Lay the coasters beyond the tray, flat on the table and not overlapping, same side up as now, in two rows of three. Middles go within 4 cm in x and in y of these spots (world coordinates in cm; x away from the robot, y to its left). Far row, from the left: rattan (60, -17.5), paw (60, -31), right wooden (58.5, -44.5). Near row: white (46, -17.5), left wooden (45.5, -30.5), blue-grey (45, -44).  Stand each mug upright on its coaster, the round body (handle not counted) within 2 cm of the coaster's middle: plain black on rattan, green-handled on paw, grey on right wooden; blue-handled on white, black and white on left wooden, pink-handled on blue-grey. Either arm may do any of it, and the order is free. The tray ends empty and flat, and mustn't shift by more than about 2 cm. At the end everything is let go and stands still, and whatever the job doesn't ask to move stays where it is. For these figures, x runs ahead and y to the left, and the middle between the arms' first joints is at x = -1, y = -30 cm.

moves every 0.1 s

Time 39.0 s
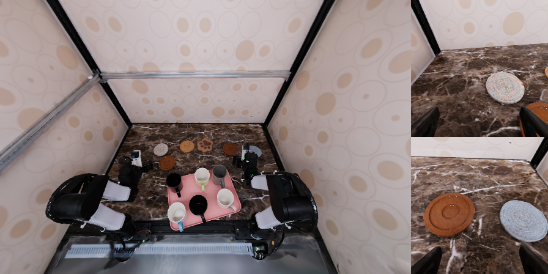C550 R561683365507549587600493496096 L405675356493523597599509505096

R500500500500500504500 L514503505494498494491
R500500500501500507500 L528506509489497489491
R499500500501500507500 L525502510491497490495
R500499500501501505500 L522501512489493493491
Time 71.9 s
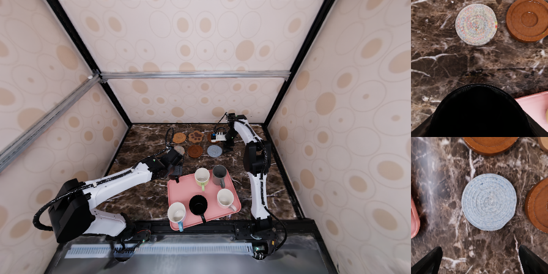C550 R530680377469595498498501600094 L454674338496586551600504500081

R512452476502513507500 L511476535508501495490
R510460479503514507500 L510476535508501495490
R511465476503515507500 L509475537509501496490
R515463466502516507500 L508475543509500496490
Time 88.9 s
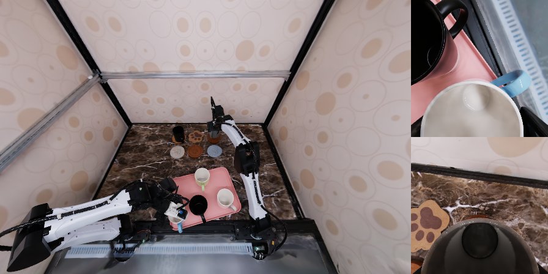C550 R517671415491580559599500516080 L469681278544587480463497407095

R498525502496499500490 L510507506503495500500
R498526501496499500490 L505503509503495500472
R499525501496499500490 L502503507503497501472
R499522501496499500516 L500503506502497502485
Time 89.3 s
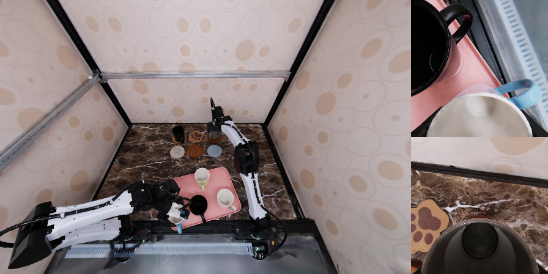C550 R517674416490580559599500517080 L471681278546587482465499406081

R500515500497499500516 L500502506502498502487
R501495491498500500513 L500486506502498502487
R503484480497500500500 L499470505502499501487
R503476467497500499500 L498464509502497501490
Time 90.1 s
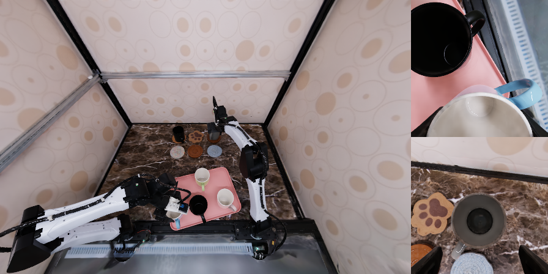C550 R519665405489579560599501517095 L468673283543589486474497404081

R489493447501503499500 L493479528501492497490
R491495461501503499500 L498480521502495496490
R492493465503504500500 L499482523502497496490
R494492464504505500500 L498485525502497497490
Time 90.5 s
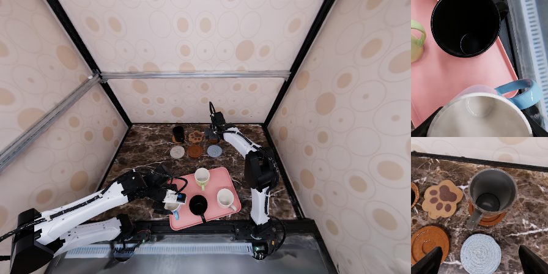C550 R515664394489578562599501517095 L465671289544589490482498402081

R493495453503505500500 L496485533502495496490
R493493463503504500500 L500484525502497495490
R493492464503505500500 L502484525502498495490
R495496463503506500500 L503484526501498495490
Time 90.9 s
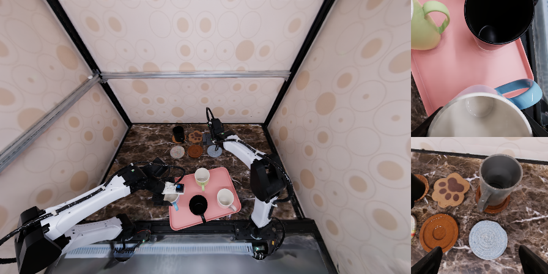C550 R512662383489576565599501515095 L462671297543590494491498400081

R495501453502506499500 L502483533501496495490
R496500461502505499500 L503484525501497495490
R497498463502506499500 L504483525502498494490
R498499462503507499500 L505483527502497494490
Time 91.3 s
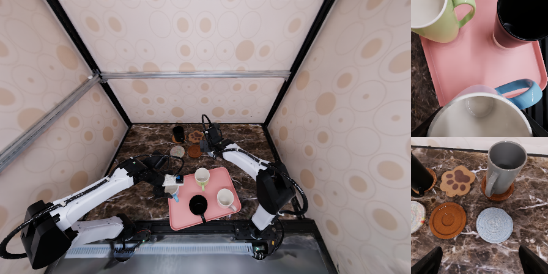C550 R509662371489573567599502514095 L460670306543590497498498400081

R497502453502506499500 L504483534502495494490
R500502461501505498500 L506484528502497494490
R501500463501506498500 L507483529502496494490
R502502462502507498500 L508483531503496494490
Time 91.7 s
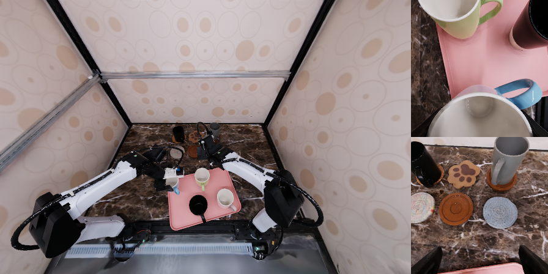C550 R505662360489571569599503513095 L459670314543590500505497400081

R500505452501507497500 L508482538503494494490
R503505461500506497500 L508482531503495494490
R506504462500508497500 L507483532503494494490
R509506459500508495500 L506482534503493494490
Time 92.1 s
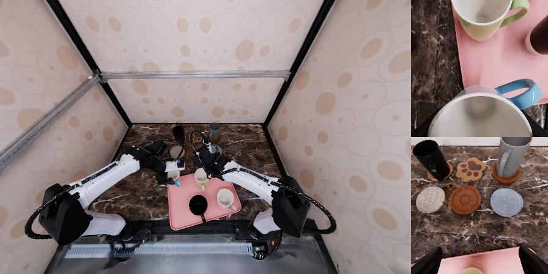C550 R501661349488569572599505511095 L459669322543590503511497401081

R508509450500508494500 L505482540503491494490
R510509459499507494500 L506483533504493495490
R513508461500508493500 L505483533504493495490
R514508460500509493500 L504483535504493495490
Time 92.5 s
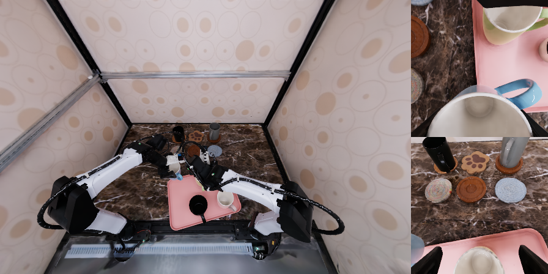C550 R496661335488567573599507509095 L459668332544590506520497402081

R512508452500508492500 L502483542504491496490
R516508462500507492500 L501484535504492496490
R519506463501508492500 L501485534504493496490
R519505465502509492500 L500485533504493497490
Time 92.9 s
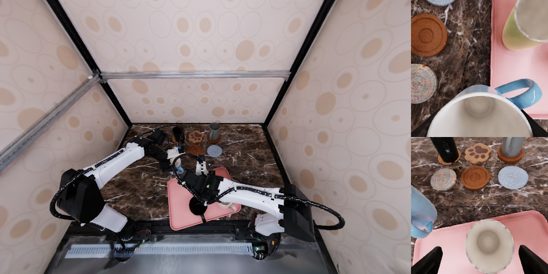C550 R493662323489568573599507508095 L458668340544589510528497404081

R517503462503508491500 L499485535504493497490
R517502468503508491500 L499485532504494497490
R519501480503508491500 L500485525504495497490
R520505493504507490500 L500486524504496498490
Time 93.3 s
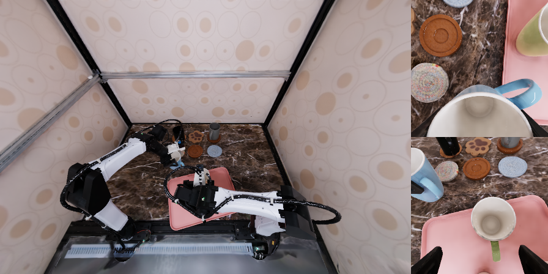C550 R492662313491568573600509505095 L458667347544589512533497406081

R521508501504506490500 L499486523504496498490
R519509505504504490500 L499486523504496498490
R519510505504503489500 L498486521504497498490
R518512505504503489500 L498486520504497498490
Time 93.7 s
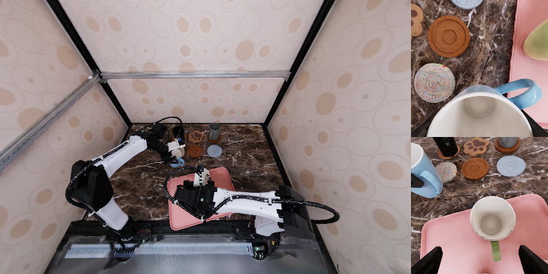C550 R492663313491567573599510503095 L457667351543589514535497406081

R519513506504503489500 L499486519504497498490
R519513506504503489500 L498487518504497498490
R519512506503502489500 L499487517503498498490
R518509504503502488500 L499487515503498498490
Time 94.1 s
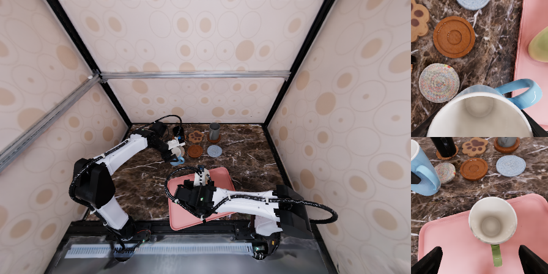C550 R492665315492567574599510501095 L457667354543589515537497407081

R518508503503502488500 L500487513504499498490
R518508501503501488500 L500487509504499498490
R518507501503501488500 L500487509504499498490
R519506501503501488500 L500487509504499498490
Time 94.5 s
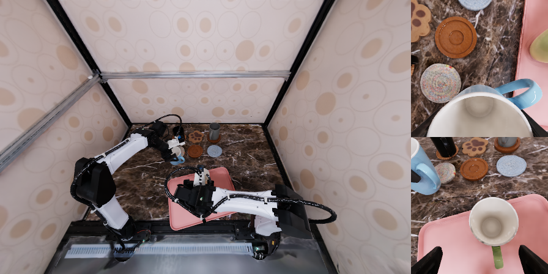C550 R492665315492567574599510502095 L457667355543589515538497407081

R519506501503502488500 L500487509504499498490
R518506500502501489500 L500487508503499498490
R515505499501501491500 L501489506503500498490
R511503499500500494500 L501494503
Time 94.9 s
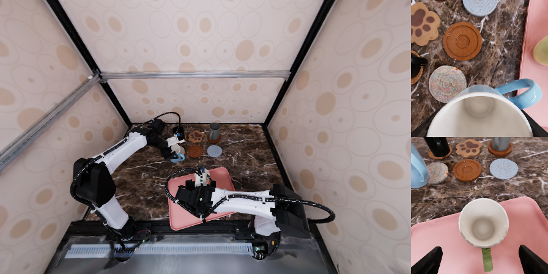C550 R495666315498565576600503501095 L456664357544588518539500408081

R506501499500500496500 L501498499
R503500500 L501499499
R501500499
hold
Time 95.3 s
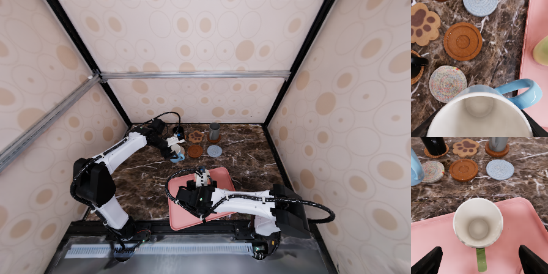C550 R497667315500565576600499500095 L456664357544588518539500408081

L501499499
L501499499
L501499499
hold
hold
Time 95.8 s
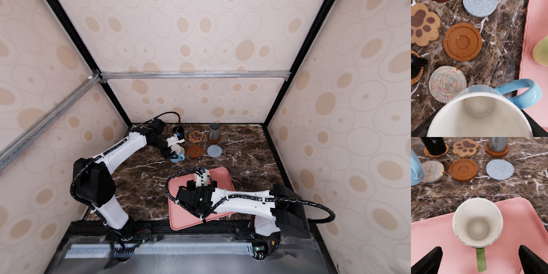C550 R497667315501565576600499500095 L456664357544588518539500408081

hold
hold
hold
L499505513
L497509528
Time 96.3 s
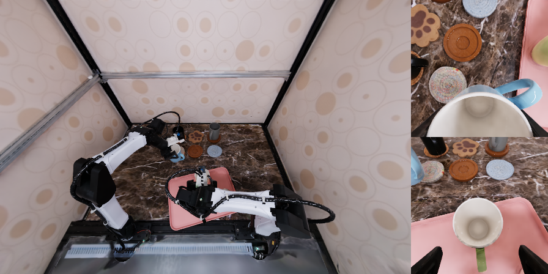C550 R497667315501565576600499500095 L456664359545587518538500408081

L497512532
L496519536
L496522535
L498521540
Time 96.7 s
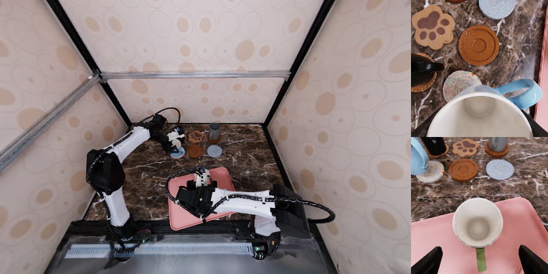C550 R497667315501565576600499500095 L455667369545587519539500408081

R496508505500502501500 L498526534
R494516509500504501500 L498531526
R493524514500506501500 L500534514
R494527518500507501500 L502534511
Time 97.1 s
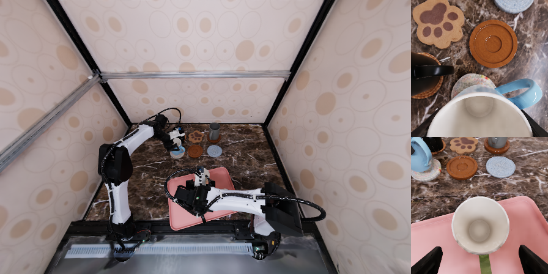C550 R496672318504565576600497497095 L453676378544588517539499408081

R497525522501505503500 L503523508
R500523524501503503500 L502517505
R502520524 L501515501
R499519524 L500515499
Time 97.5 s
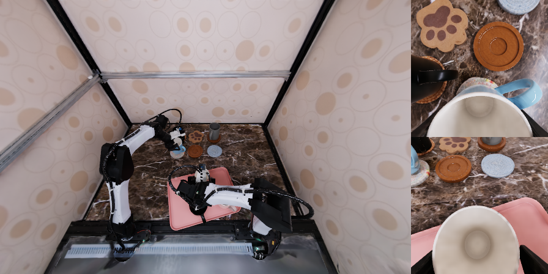C550 R497679325507564576600498492095 L454677380545587520538501408081

R496513516 L500516498
R494509508499498502500 L500516498
R493504502499497502472 L500514498498500501516
R495503499498498501472 L500509499499500501516
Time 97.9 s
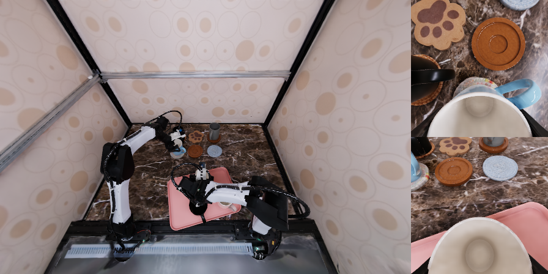C550 R497680329506564577600500492082 L454680380545587519538500408089

R497504499498498501485 L494491497500500501512
R498503499498499501486 L486480492
R498488498498499501486 L479466481498502502500
R498472498498499501486 L476450473499505502500
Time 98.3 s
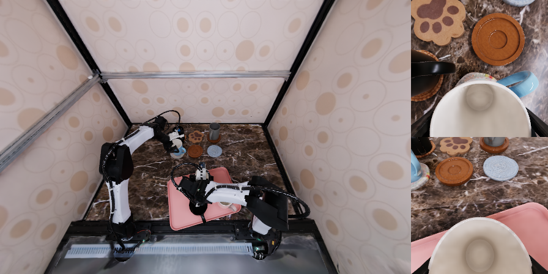C550 R497680328507564576600498493081 L451679378545588517538498407095

R498466503498498501490 L483447462500508502500
R496462510500497503490 L492453454501510501500
R495463515501497503490 L497467446500510502500
R496472512501497503490 L499485454497508502500
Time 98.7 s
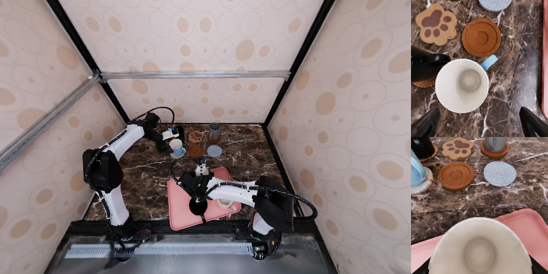C550 R497674330506566575600497495081 L447665368547587517531502405095

R493476517502496503490 L499492455496508502500
R492477522502495503490 L501493455497508502500
R490475529503494505490 L502492445497509502500
R486474525504495507490 L503488457498507502500
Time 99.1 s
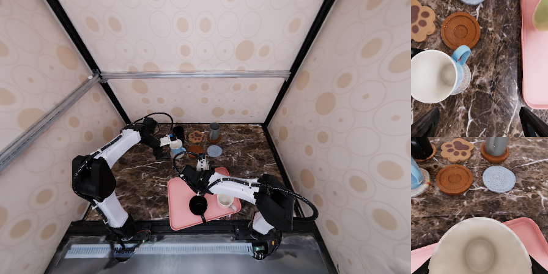C550 R498672336506567574600494497081 L447665356547588512524500403095

R483476527504494507490 L504487457499508502500
R481477531504493507490 L504492455498508502500
R480477538504493507490 L503496445497509502500
R482480532505495507490 L503494456498507502500
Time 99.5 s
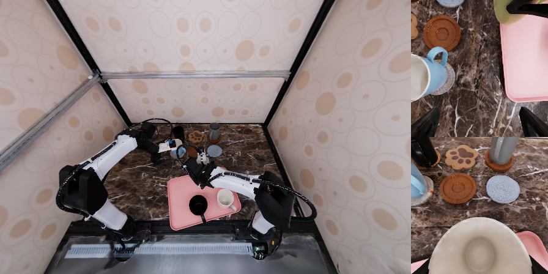C550 R497670343503568574600494501081 L448663345548588509517501401095

R480482531505493507490 L504493457498508502500
R479482533505493507490 L506495455498508502500
R478480539505492507490 L507498446496509502500
R480478534505494508490 L504498456497507502500
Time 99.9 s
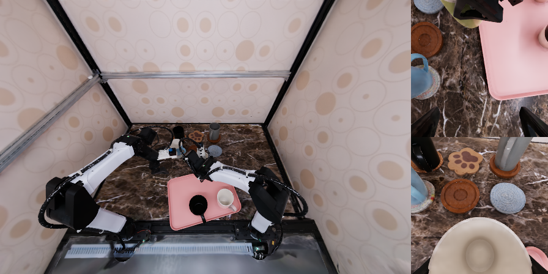C550 R496671351500568573600493506081 L451661334548587506509502400095

R480476534506493508490 L506496457497507502500
R478475535506492508490 L508498456497508502500
R477475540506492508490 L512499448496509502500
R480476534506493508490 L507499458496506502500
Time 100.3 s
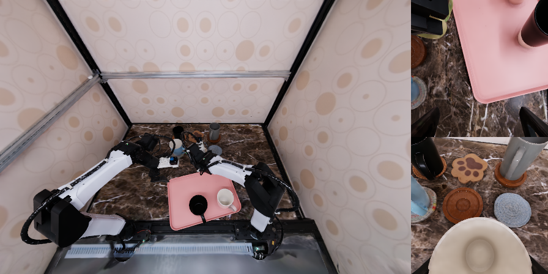C550 R494670359497569572599494510081 L455660322549587502499503400095

R480475534506493508490 L509498460496505503500
R479474535507492508490 L513500460495505503500
R478473542507491508490 L518500453495506503500
R481473535507493508490 L511500464496503503500
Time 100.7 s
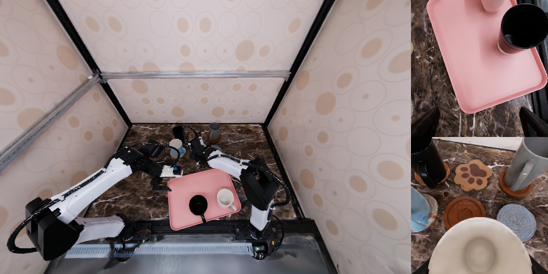C550 R493670367494570571599494515081 L462659311550587496488502401095

R480472535507493509490 L512500469497502504500
R479471536508492509490 L516500470498502504500
R478471541508491509490 L522501465498504504500
R481472535508493508490 L514501474499501504500
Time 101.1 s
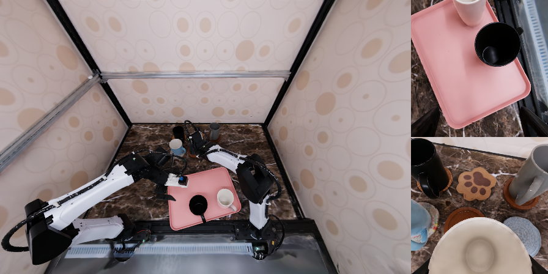C550 R491670375490570571598494520081 L470659300550586489480500402095

R481472535508493508490 L515503480500500504500
R480470535508493508490 L517506482501500504500
R480470536508493508490 L521507480501502504500
R484471532507494508490 L519508484501501504500
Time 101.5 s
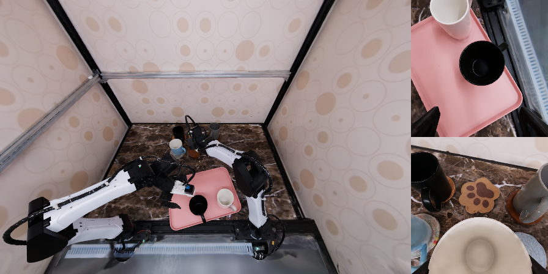C550 R489669383486569571597496523081 L478658293550586486473500404095

R486474527506494507490 L513514493501498505500
R486475524506494507490 L509517499502497505500
R485476522506495507490 L506518501502496504500
R486475520507495507490 L504518501502496504500
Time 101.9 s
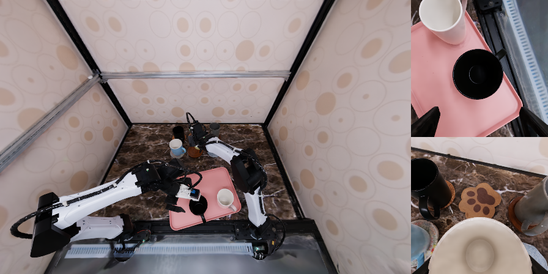C550 R488669388484569570597496526081 L482662291549586485472499404095

R487474518507496507490 L503515501502497504500
R487473517507496507490 L503513502502497504500
R487472518507497507490 L502513502502497504500
R488472519507497507490 L501514501502497504500
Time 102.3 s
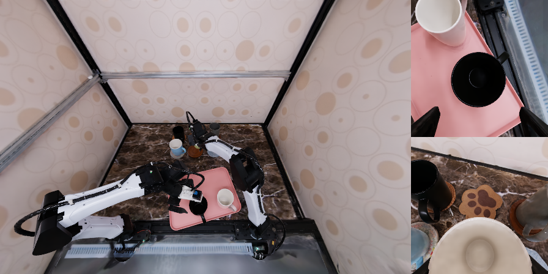C550 R487669390483570570596496527081 L484665290549586485472499404095

R488473518507497507490 L500514501502498504500
R489474516507497507490 L499511502502498505500
R489474513507497507490 L498509502502497505500
R489473512507497507490 L497507502502497504500
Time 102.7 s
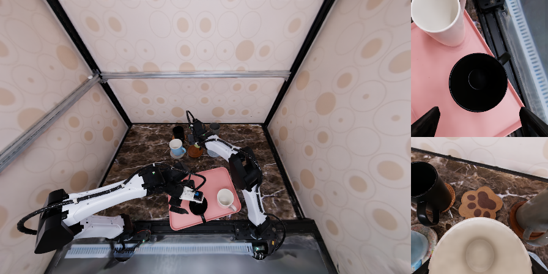C550 R487669391483570569596496527081 L485666290549586485472499404095

R489473512507497507490 L496505502502497504500
R489472512508497507490 L495505502502497504500
R489472512508498507490 L495506501502498505500
R491475511507498507490 L495505501502498504500
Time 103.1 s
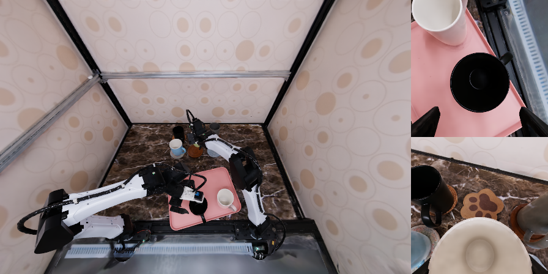C550 R486667392481569570596497529081 L485667291548587487473500404095

R492479509506499506490 L496504500501499503500
R495485507505499504490 L496503500
R497490503503500503490 L497501499
R499494501 L498501499
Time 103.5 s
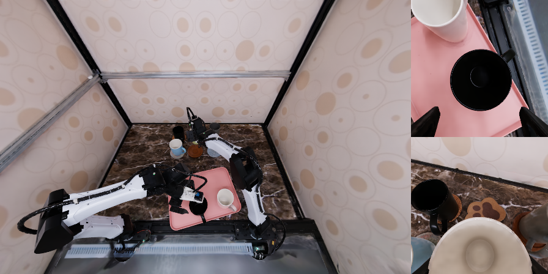C550 R484664394478565573595500530081 L484668291547588488474501403095

R500495500 L499501499
R500496500 L499500499
R501497499
R501497499
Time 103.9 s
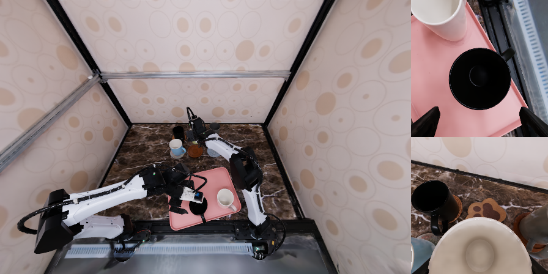C550 R484663395477565573595500530081 L484668291546588488474500403095

R501497499
R501497499
R501497499
R501497499
R501498499
R501498499
R501498499
R501498499
R501498499
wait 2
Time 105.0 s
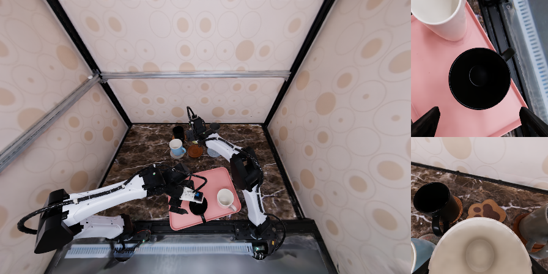C550 R484662395477564573596501530081 L484668291546588488474500403095

R500502500
R500503500
R500503500
R499508514
R497513528
R495515533
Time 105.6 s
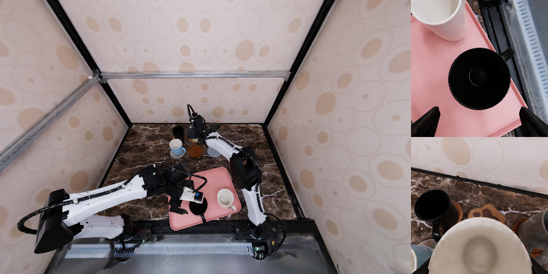C550 R484659399476561575596502528081 L484668291546588487474500403095

R494527537498499498490
R494539535495498496490
R492543536495497495490
R493547530495497495490
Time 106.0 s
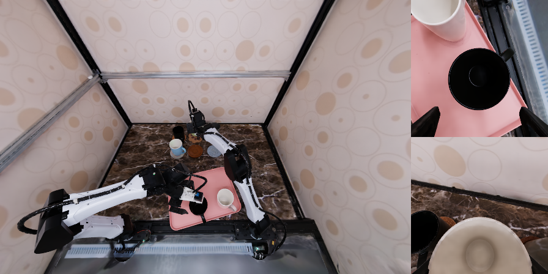C550 R482662411477559577596503527081 L484668291546588487474500403095

R495551523494497495490
R496552512494497496490
R496552506495497496490
R496542502496497497490
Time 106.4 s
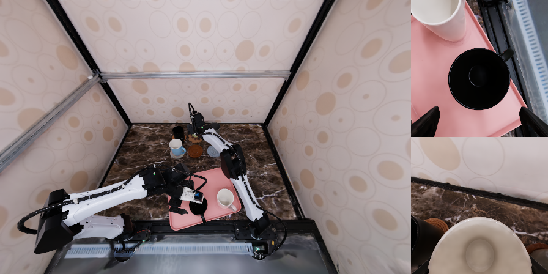C550 R482671417478562575596501527081 L484668291546588487474500403095

R496533501497497498490
R496528501498497498490
R497527501497497498490
R497527500497497497490
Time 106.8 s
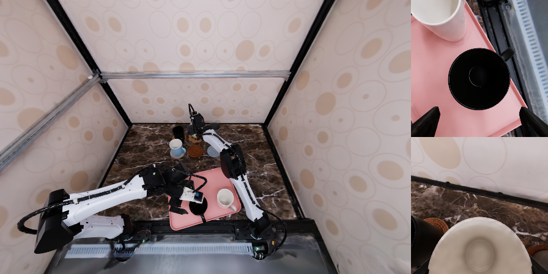C550 R481673417477562575596502528081 L484668291546588487474500403095

R497526500497498497490
R498523500497498497515
R499516500498499498515
R502496490499499500512
